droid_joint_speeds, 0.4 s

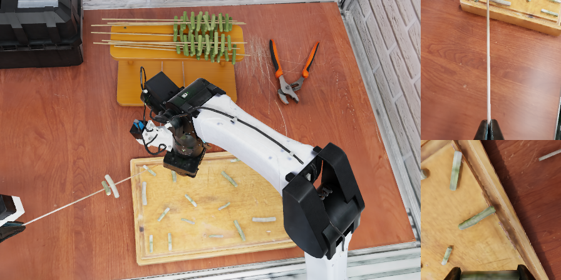R joints 42 116 95 -69 1 -27, 293 -49 86, -1 -1 -100, 93 -38 0, 46. L joints 35 61 34 -71 44 102, 158 268 104, 30 -64 -71, -90 -43 0, 1. Camera -4 -5 872, 40 -11 -91, -5 -99 10

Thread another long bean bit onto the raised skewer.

[0.05, 0.20, 0.36, -0.15, 0.00, -1.14, 0.52, 0.00, 0.00, 0.00, 0.00, 0.00, 0.00, 1.00]
